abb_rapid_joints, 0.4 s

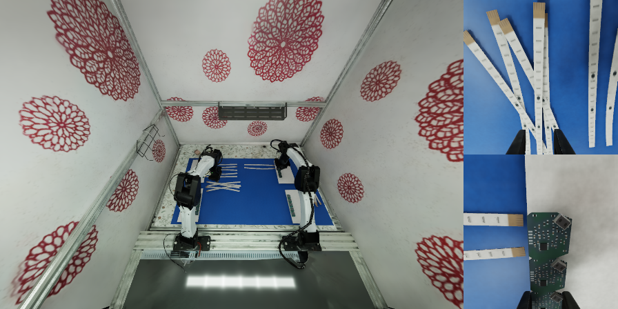R joints 3 142 128 -76 0 4, 482 -285 42, 2 -1 -100, -3 -100 0, 23. L joints -15 117 93 -67 6 -94, 366 185 75, -2 -10 -99, 98 -21 0, 23. Camera -94 83 881, 65 0 -76, 0 -100 0
T_ROB_R: MoveAbsJ [2.5,142.0,127.9,-76.3,-0.1,4.3], vmax, fine, tool0;
T_ROB_R: g_MoveTo 23.3;
T_ROB_L: MoveAbsJ [-15.3,116.7,93.4,-67.4,5.8,-93.9], vmax, fine, tool0;
T_ROB_L: g_MoveTo 22.9;

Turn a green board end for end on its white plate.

T_ROB_R: MoveAbsJ [2.6,143.8,127.6,-75.2,-0.1,4.7], vmax, fine, tool0;
T_ROB_R: g_MoveTo 17.8;
T_ROB_L: MoveAbsJ [-15.8,116.5,93.6,-68.2,5.8,-94.8], vmax, fine, tool0;
T_ROB_L: g_MoveTo 23.2;
